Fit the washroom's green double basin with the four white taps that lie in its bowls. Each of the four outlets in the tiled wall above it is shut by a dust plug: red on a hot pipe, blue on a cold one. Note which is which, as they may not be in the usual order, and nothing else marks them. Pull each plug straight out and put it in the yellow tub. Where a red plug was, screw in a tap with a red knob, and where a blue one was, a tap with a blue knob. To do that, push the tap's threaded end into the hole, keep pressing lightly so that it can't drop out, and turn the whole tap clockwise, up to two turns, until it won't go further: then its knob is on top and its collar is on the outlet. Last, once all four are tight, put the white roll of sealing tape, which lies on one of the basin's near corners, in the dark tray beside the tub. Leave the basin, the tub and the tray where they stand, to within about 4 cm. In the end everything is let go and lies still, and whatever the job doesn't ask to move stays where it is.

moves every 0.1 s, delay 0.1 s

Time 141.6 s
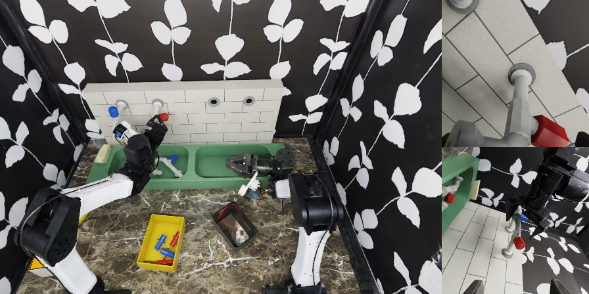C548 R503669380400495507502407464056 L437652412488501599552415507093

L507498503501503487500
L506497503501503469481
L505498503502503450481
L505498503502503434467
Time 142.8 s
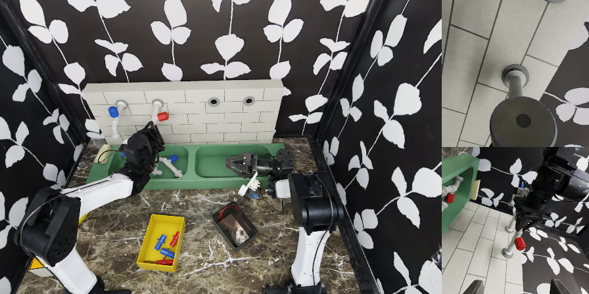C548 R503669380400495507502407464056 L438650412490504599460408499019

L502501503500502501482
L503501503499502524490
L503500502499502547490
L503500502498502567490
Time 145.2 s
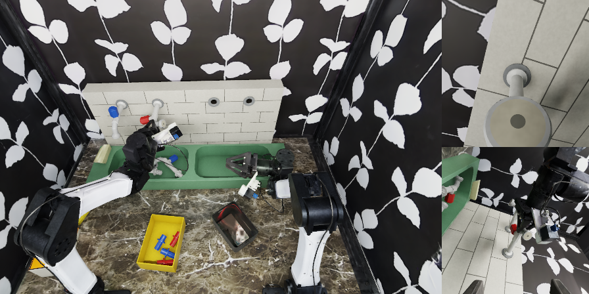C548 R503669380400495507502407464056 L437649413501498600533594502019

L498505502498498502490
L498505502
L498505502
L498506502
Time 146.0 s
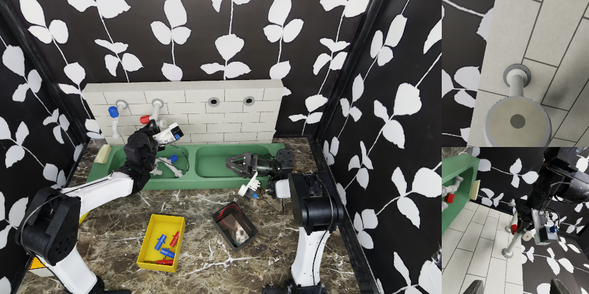C548 R503669380400495507502407464056 L438648413499498600531595502019

L500505500
L500505500
L500505500
L500505500
L500505500
L500505500
L500505500
L500504500499500500540
L500505500499500500540
L500503500499500500540
L500490498503501498539
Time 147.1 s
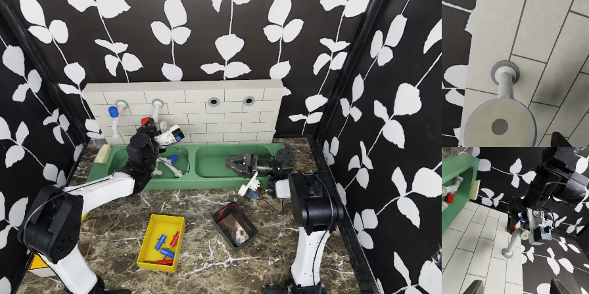C548 R503669380400495507502407464056 L438653414499503600529596497058

L500482498506501497533
L500481498506501497515
L500482498506501497500
L500484498505501498500
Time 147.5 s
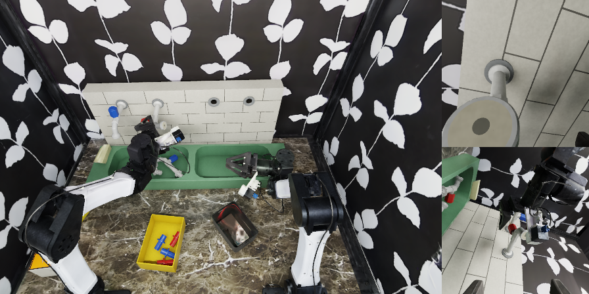C548 R503669380400495507502407464056 L438654414499504600530595497094

L500486498504501498500
L504487498503501491500
L509490499502502485500
L510495500501503487500
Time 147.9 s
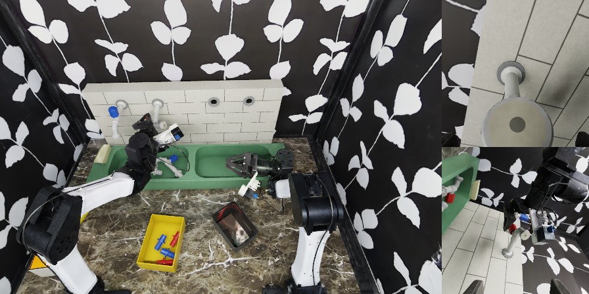C548 R503669380400495507502407464056 L437650413498500600534594501094

L508497501501502467500
L507497501501502448500
L506496501501502431500
L506497501501502422500
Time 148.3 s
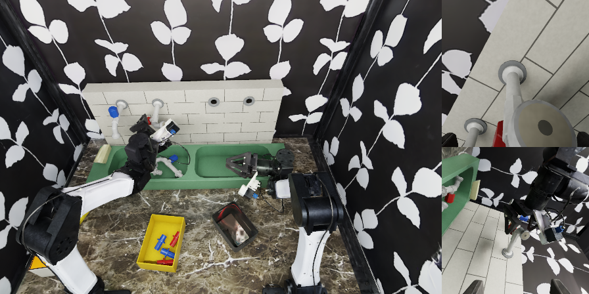C548 R503669380400495507502407464056 L437651413498498600563578503094

L506497501501502418500
L506497501501502416500
L506497501501502415500
L506497501501502415500
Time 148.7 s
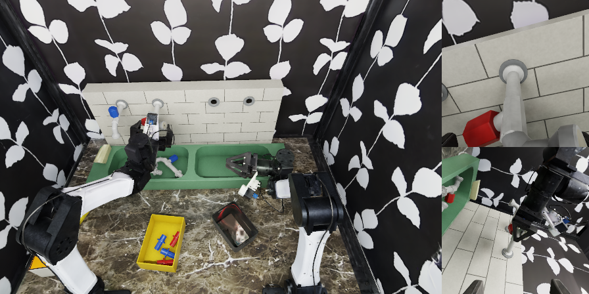C548 R503669380400495507502407464056 L438651413495497600599512505094

L505498501501502415500
L505499501501502415500
L502500502500501434500
L499502503500501455500
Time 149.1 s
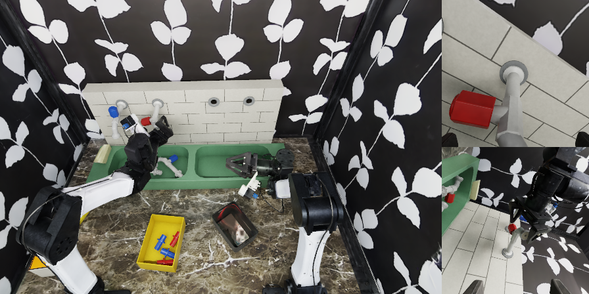C548 R503669380400495507502407464056 L439650413492498600576436505094

L497504504499501472500
L497505505499501481500
L496506505498500488500
L498506504498500470481
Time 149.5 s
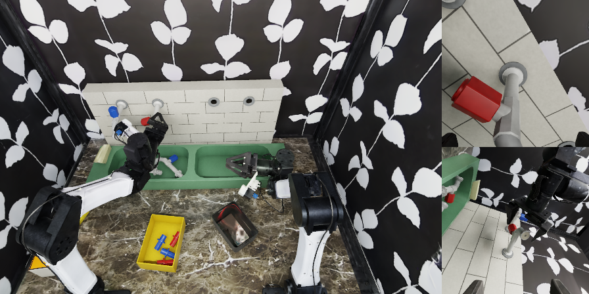C548 R503669380400495507502407464056 L438650414491499600551414503094

L501507503499501451481
L502507503499501435467
L502506503500501427476
L503506503499501446471
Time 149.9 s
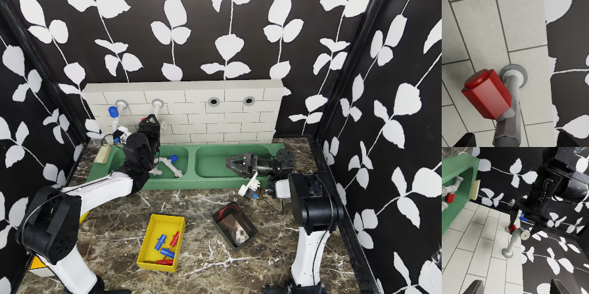C548 R503669380400495507502407464056 L438649414491500600507400501059

L505506503499501466483
L505506503498501484460
L504506503498501493463
L504505503498500498479
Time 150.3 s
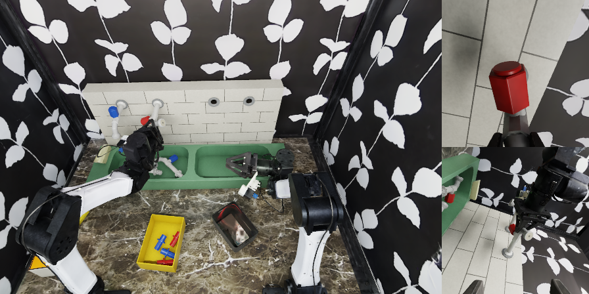C548 R503669380400495507502407464056 L438650414492503600470405500022

L504504503499500500480
L504503503499500501480
L503503504498500524490
L502503504498500547490
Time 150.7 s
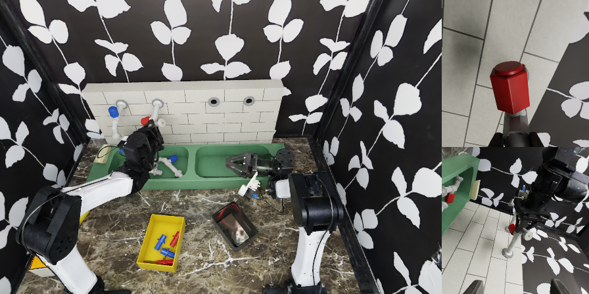C548 R503669380400495507502407464056 L438650414492503600469405500021

L502503504498500566490
L502503504497500576490
L503504503497500579490
L502504503497500580490
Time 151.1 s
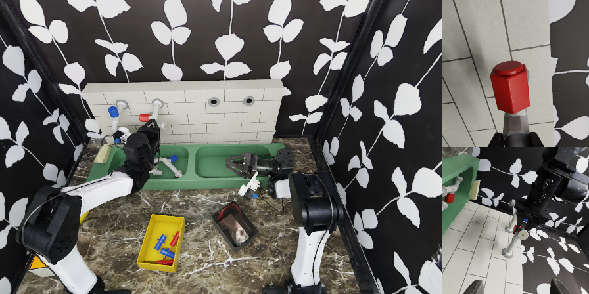C548 R503669380400495507502407464056 L438650414491501600522403503021

L502504503497500578490
L502504503497500575490
L502504503497500570490
L502505503497499567490
